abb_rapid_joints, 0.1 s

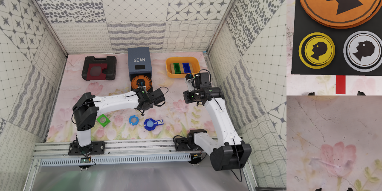R joints 4 55 53 -60 -4 -8, 229 -281 177, 46 10 -88, 20 -98 -1, 24. L joints -67 109 87 -57 -31 -67, 231 -23 125, 52 4 -85, 6 -100 -2, 47. Camera -187 -10 941, 49 -2 -87, -4 -100 0
T_ROB_R: MoveAbsJ [3.6,54.8,52.8,-59.5,-4.1,-7.8], vmax, fine, tool0;
T_ROB_R: g_MoveTo 23.9;
T_ROB_L: MoveAbsJ [-67.4,108.5,86.5,-57.3,-31.1,-67.1], vmax, fine, tool0;
T_ROB_L: g_MoveTo 46.9;

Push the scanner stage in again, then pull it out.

T_ROB_L: MoveAbsJ [-66.3,109.8,82.0,-51.2,-31.0,-66.0], vmax, fine, tool0;
T_ROB_L: g_MoveTo 46.3;
